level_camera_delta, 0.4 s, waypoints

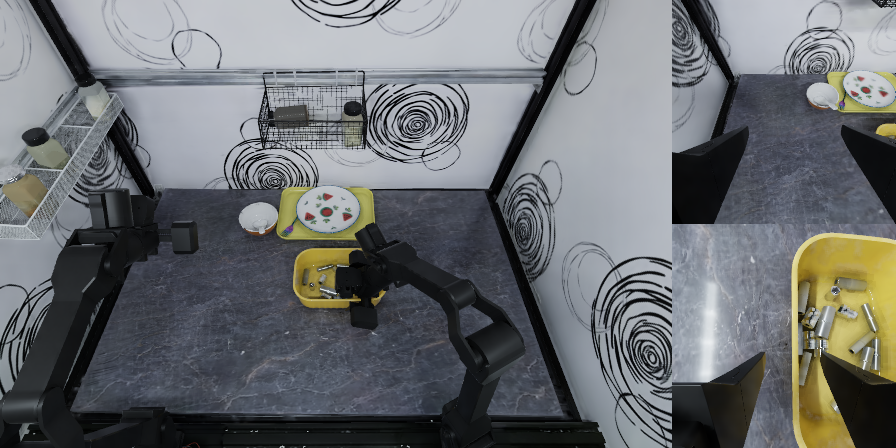R 32 826 445, -45 89 8, 0 -10 100, 51. L -362 605 485, -2 63 77, 100 1 2, 86. Camera 906, 0 77 64, 100 0 0

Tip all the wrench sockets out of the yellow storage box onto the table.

R491517502500500500487 L500500500500500500500
